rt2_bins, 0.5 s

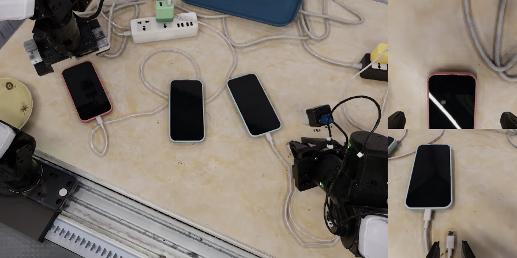R 262 -161 51, 61 54 -58, 66 -75 0, 22. L 251 335 76, 18 25 -95, 78 -63 -2, 93. Camera -88 -94 702, 41 18 -89, 40 -91 0

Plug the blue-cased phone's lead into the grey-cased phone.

0 128 128 128 127 128 128 196 128 128 128 128 128 128 0
